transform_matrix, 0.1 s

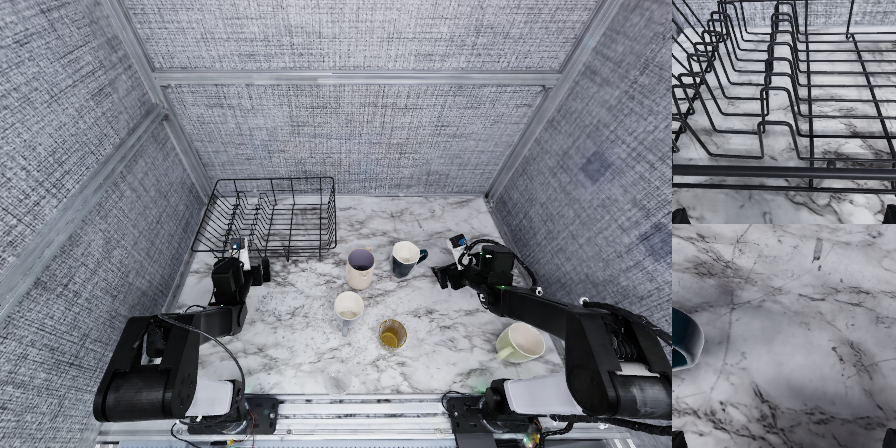R 373 -281 80, 75 20 -63, 34 -93 11, 95. L 378 326 101, 90 7 -42, 7 -100 -3, 95. Camera -61 65 795, 64 0 -77, 0 -100 0
right matrix: 0.562 0.344 0.752 0.373 0.297 -0.933 0.204 -0.281 0.772 0.109 -0.626 0.080; gripper: 0.095
left matrix: 0.423 0.067 0.904 0.378 0.003 -0.997 0.073 0.326 0.906 -0.028 -0.422 0.101; gripper: 0.095

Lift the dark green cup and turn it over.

right matrix: 0.543 0.563 0.623 0.366 0.484 -0.816 0.316 -0.266 0.686 0.130 -0.716 0.088
